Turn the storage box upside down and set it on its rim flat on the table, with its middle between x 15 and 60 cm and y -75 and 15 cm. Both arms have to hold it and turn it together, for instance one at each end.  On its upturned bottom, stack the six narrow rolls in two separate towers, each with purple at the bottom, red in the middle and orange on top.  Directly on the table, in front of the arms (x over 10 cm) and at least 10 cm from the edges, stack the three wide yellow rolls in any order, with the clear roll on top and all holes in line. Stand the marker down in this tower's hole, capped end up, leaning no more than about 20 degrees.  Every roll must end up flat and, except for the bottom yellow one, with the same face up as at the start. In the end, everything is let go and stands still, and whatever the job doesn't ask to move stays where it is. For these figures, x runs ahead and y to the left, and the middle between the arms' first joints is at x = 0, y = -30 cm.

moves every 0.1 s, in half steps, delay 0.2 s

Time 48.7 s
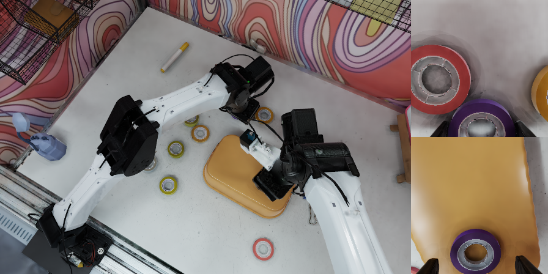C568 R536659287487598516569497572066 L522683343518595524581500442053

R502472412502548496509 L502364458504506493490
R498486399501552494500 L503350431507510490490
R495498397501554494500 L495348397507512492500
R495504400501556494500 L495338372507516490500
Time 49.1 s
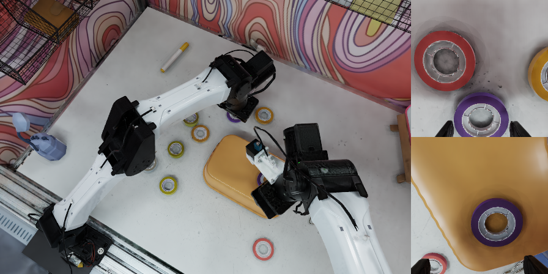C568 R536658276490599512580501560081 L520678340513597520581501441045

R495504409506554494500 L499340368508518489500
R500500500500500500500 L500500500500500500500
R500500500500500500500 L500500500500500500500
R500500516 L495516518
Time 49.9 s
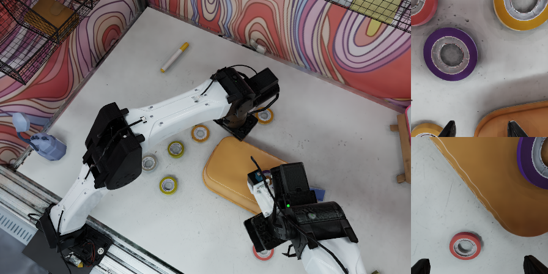C568 R534662260494600507590503544081 L516673324508599514577503437043

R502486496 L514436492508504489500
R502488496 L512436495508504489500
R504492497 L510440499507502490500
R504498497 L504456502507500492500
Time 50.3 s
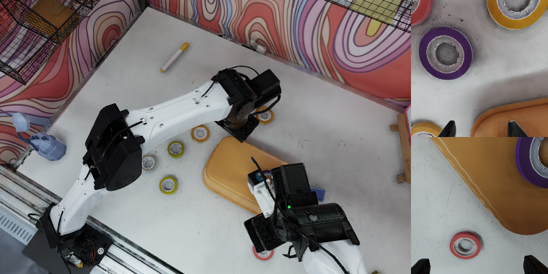C568 R534661259494599508590502544081 L517672323509599515577502436043

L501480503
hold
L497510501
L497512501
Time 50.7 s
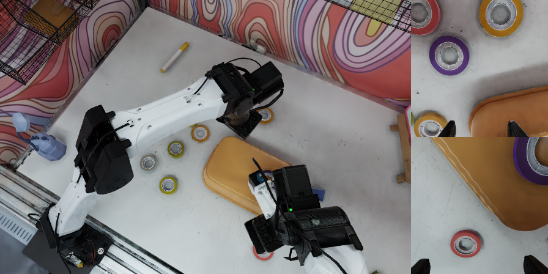C568 R534660259493599509590502543081 L519664323514597518576500435043

L497512501
R502504488502512496500 L499512518499512502539
R503506477503526495500 L502512533500522500539
R500508462507532495500 L502514563500528496521
R492506457513532498500 L503518586501528494500
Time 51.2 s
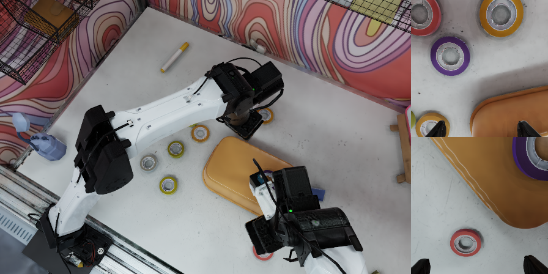C568 R534661257495600508592501540081 L519664323514597518575501433070

R488522464514526499500 L501526594501522494500
R488536475512520500500 L503528586501518494500
R492554489507514499500 L508524548497514496500
R497562494501508498500 L510522519496512498500
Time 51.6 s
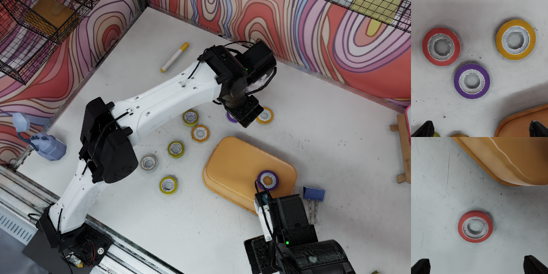C568 R534663248498599510596500529081 L518663334519596520568502427081

R497540505 L506520501494508499500
R496520516507500499500 L503522499493506501500
R493508521507500499500 L503522499493504501500
R495508518 L503522499493504501500
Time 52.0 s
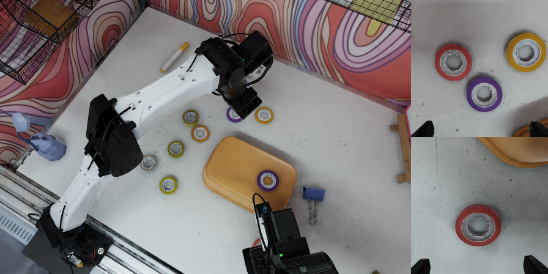C568 R534671243499600509597499523081 L519663341522595521565502424081

R496508511 L503520499
R497508510 L502516501
R496508507 L501506503
R498506504 L500498504
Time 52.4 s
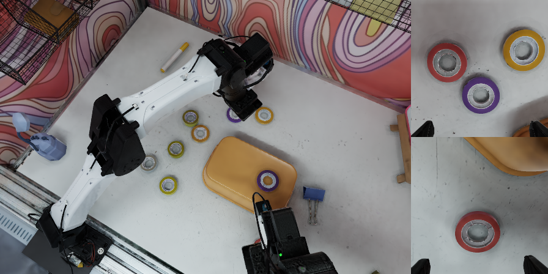C568 R534672245499599511597498522081 L519665340522596518563501423081

L498496504
L498498504
hold
hold
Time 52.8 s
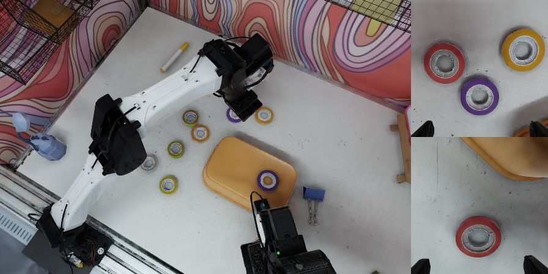C568 R533672245499599512597498523081 L520666340522596517563500422081

hold
L503516504504498497500
L507534508
L503550506
L505542507505498496500
L503542506
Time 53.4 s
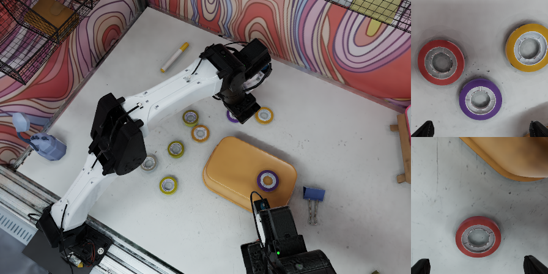C568 R533672246499599512597498523081 L519671340521597516563500422081

L503534506505498496500
L505520507505498496500
L506512510505498496500
L503512506504498497500
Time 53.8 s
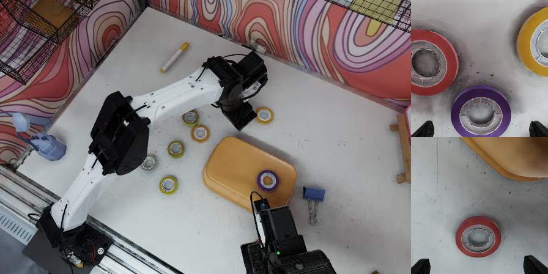C568 R533672245500599512597498523081 L518681339519597515563499422081

L500516504
L497520501
L499520502
L497520501
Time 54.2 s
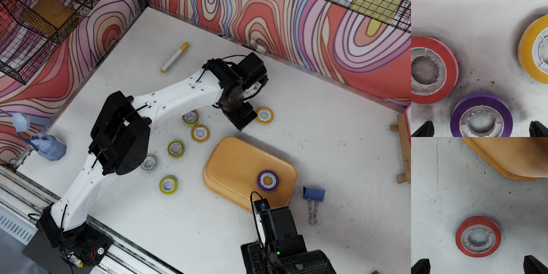C568 R533673245500599512597498523081 L519682340521596516563499422081

L497520501
L496522500
L496520500
L496520500
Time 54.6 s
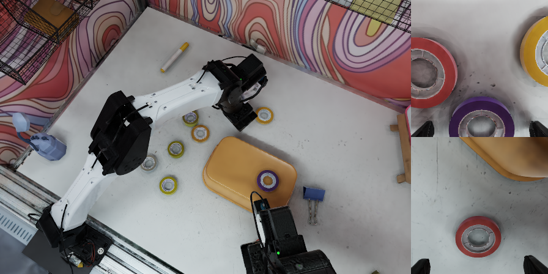C568 R533673245500599512597498523081 L519683340521596516563499422081

L494520499
L494522499
L494522499
L495522497499498502460
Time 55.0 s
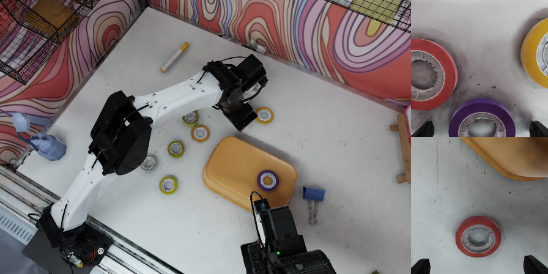C568 R533673245500599512597498523081 L519683340522596517563500422081

L493522496498498504460
L489524494498498504461
L489524492497498505473
L487520491496498507492
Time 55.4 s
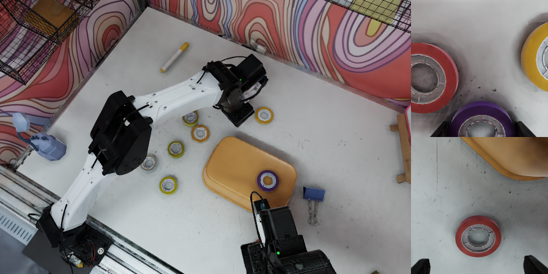C568 R533673245500599511597498523081 L520683341522596518563500423053

L485516490495498509493
L482506488493498508493
L479496484493498510490
L476478482492498511490
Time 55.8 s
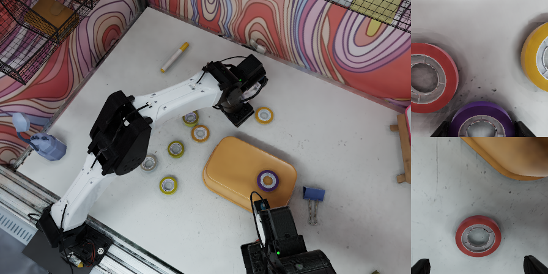C568 R533673245500599511597498523081 L520683341523596518563500423053

L471458478491498513490
L476426482493496510490
L483400486496496507490
L495370484503494499490
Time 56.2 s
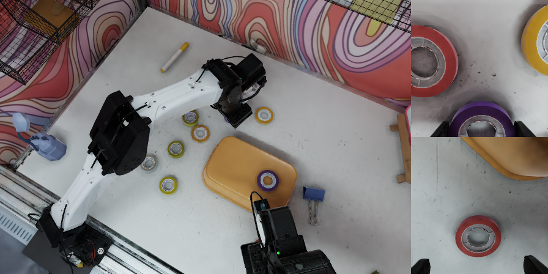C568 R533673245500599511597498523081 L517681339518597514563500423053

L503356477505492496490
L499370438504490497490
L498378408504488497490
L488414364498490504490
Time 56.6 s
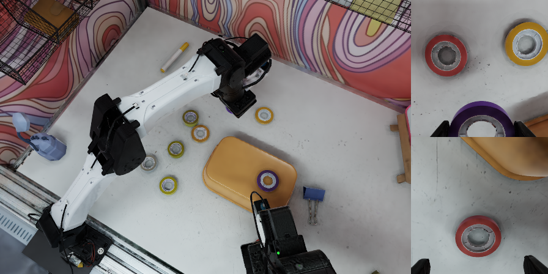C568 R533673245500599511597498523081 L518663339521596517566499424053

L486422346498490504490
L488426355502490496490
L496428368507490492490
L504452397508492489490
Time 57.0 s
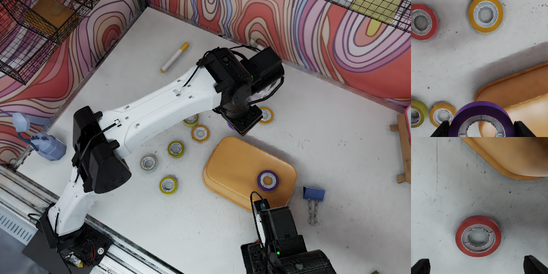C568 R533673245500599511597498523081 L518653319517598514567499426053

L513472421509494487490
L502512454507494492490
L491538475505494498490
L490524493505494498490
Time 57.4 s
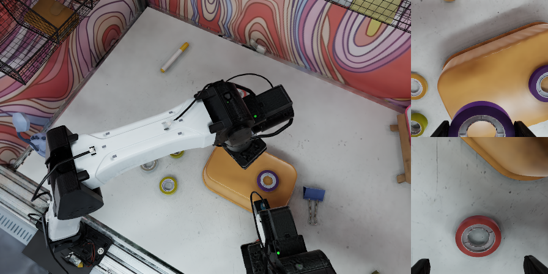C568 R533673245500599511597498523081 L517650300518597514567498425053

L500494500508496493490
L511468504509496487490
L510468503508498489490
L504468502507498490490
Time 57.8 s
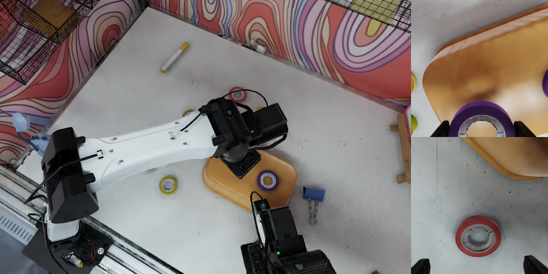C568 R533673245500599511597498523081 L515658298514598513568500427053

L500468500507498492490
L501472498506498494490
L501482498
L502496496
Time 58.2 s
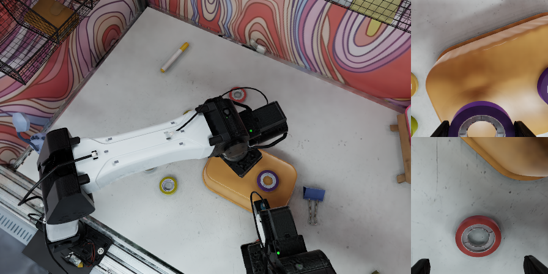C568 R533673245500599511597498523081 L516656299517597515569499427053

hold
hold
hold
hold
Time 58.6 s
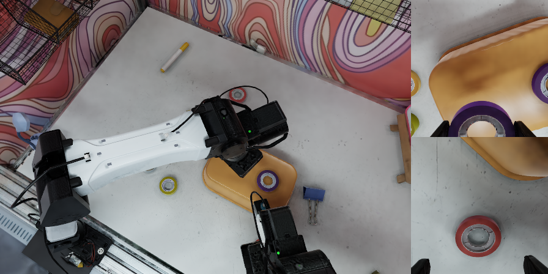C568 R533673245500599511597498523081 L516654298519597517569499428053

L509520500502502496490
L517538502503502495490
L513552500
L512550500
L509544500
L507536499
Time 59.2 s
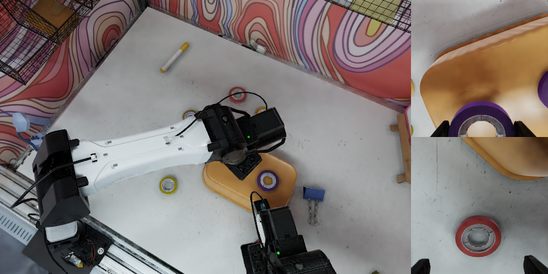C568 R533673245500599511597498523081 L517660298519597517569499427053

L506524501
L506516501
L506508501501500498490
L504506502
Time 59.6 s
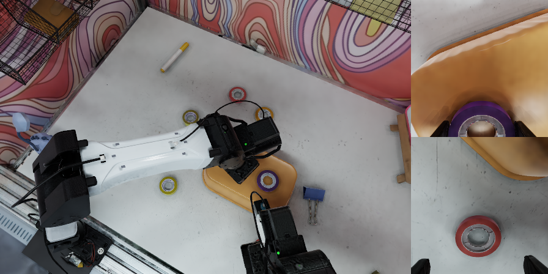C568 R533673245500599511597498523081 L516666298519597517569499427053

L502506501
L502508501
L500508500500500500514
L500508500500500500514
